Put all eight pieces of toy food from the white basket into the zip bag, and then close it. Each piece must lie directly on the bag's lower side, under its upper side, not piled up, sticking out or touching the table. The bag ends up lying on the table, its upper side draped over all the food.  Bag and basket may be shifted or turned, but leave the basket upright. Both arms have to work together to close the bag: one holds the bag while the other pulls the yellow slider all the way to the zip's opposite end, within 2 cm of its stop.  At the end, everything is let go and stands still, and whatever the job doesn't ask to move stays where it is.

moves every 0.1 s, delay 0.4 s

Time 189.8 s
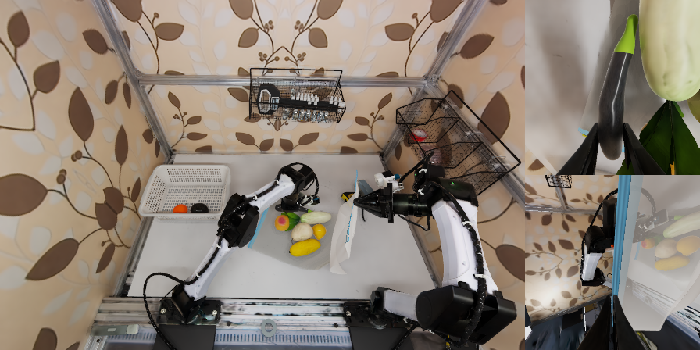C552 R564647338415541532538591484003 L526717377501598518496518402030

L508498512506499496500
L508495512506499496500
L508494512506499496500
L507494512506499497500
L507494512505499497500
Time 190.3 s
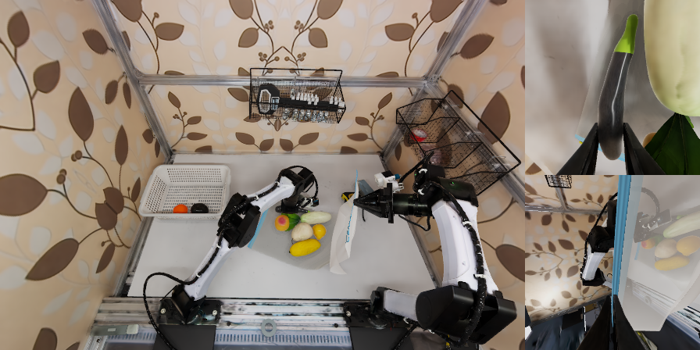C552 R564647338415541532538591484003 L526721377501598519496519402030

L507493512505499496500
L507493511505499496500
L507494511505499496500
L506494510504499497500
L503495508503500498500
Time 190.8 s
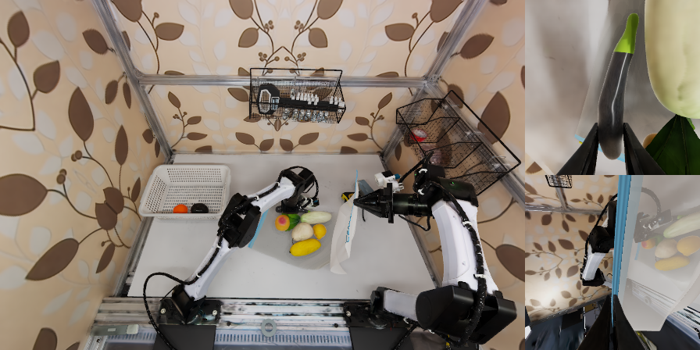C552 R564647338415541532538591485003 L526721377501598520497520402030

L501495505
L501496504
L501496502
L500496501
L500497501
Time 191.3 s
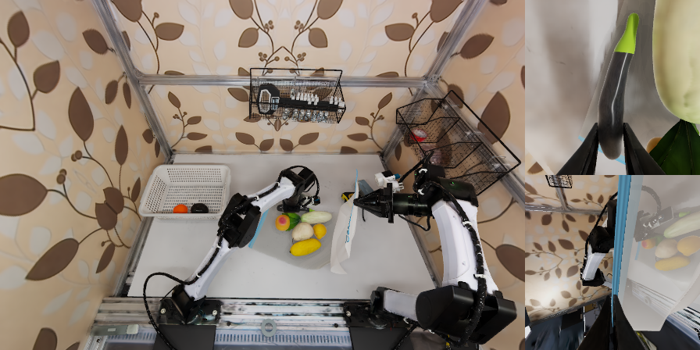C552 R564647339415541532538591485003 L528720379503597523498523403030

hold
hold
hold
L498501498
L498501498
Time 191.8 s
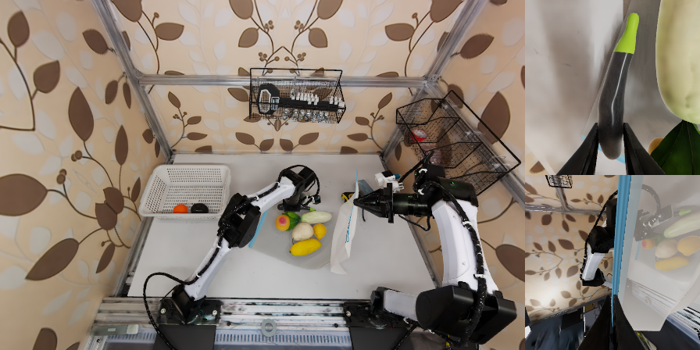C552 R564647339415541532538591485003 L529719379504597524498524403030

L497503495
L496504492
L496504493499500501522
L497500496500499500522
L498497497500499500513
L498496497
L499496497
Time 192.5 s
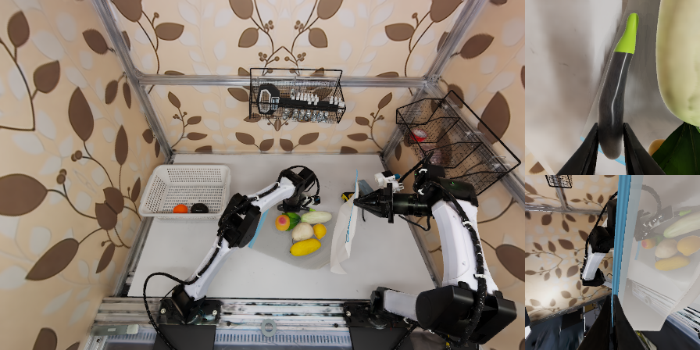C552 R564647338415541532538591485003 L528721379503597523497523403038

L498496498
L499483495
L500470493
L498454491
L497445489500499498500
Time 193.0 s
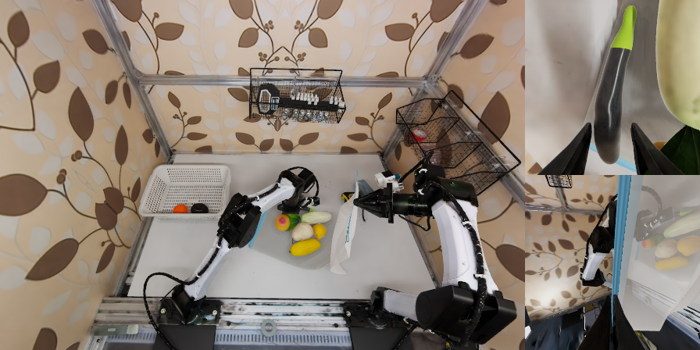C552 R564647338415541532538591485003 L527722378502597522497523403051

L485448492500495497500
L471457493498492497500
L461468493497491497500
L467483496496492498500
L466490499496491498500
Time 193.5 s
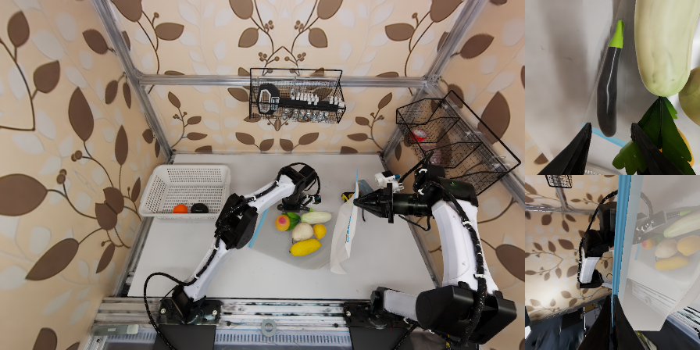C552 R564647338415541532538591485003 L527709376503597523498524403051

L466494498496490497500
L461493496496489496500
L470489501498491495500
L472486505500490494505
L471487503500490494505
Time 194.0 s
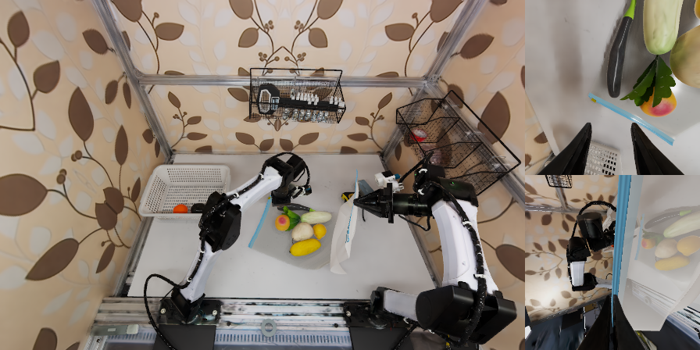C552 R564647338415541532538591485003 L512701374501598521508521403051

L464491500498488495500
L471492501499490495500
L471490503499489494500
L470491501499489494500
L464490500498487494500
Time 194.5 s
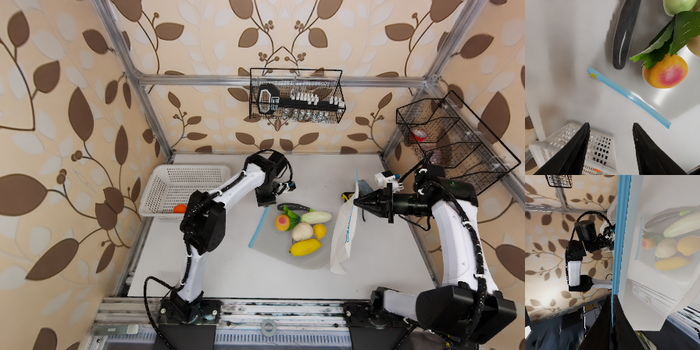C552 R564647338415541532538591485003 L497697374500598520521519404055

L471491501499489495500
L471491500499489495500
L469492498498488495500
L462492497497486495500
L469493498497488496500
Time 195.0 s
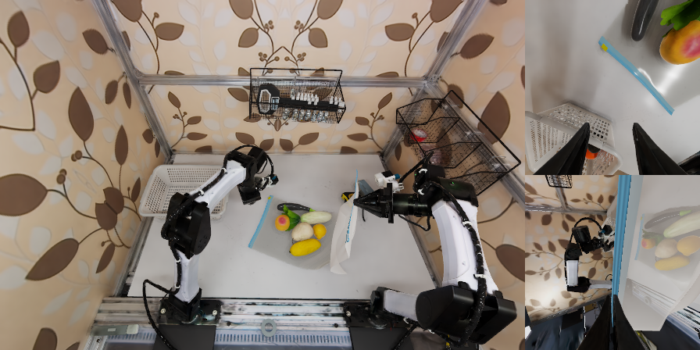C552 R564647338415541532538591485003 L482692375500598520537519409055

L469493496497488496505
L469494495497488495505
L463493494497486494500
L469493495497488495500
L470492495497488495500
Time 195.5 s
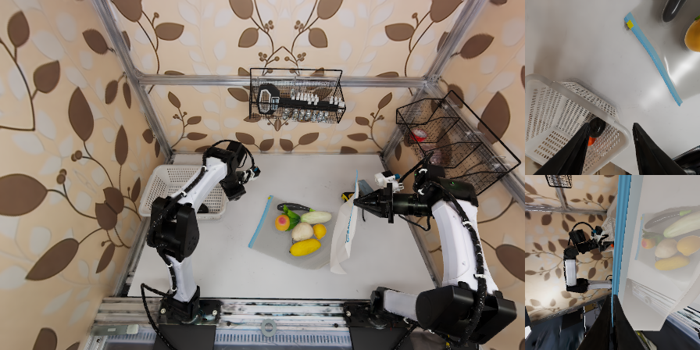C552 R564647338415541532538591485003 L468688377500598521551518416058

L470493495497487495500
L465491496497485494500
L471491498498488495500
L472488498499488495500
L471486500501487494500
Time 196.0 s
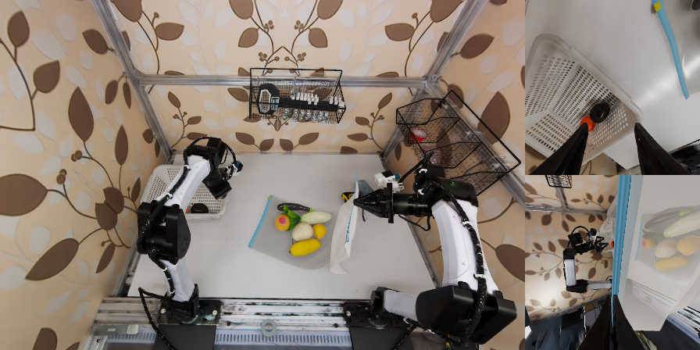C552 R564647338415541532538591485003 L454686376500598519565515425060

L465483501501485494500
L472486501501488495500
L473486501501488495505
L472489500500487494505
L465488500500485493500
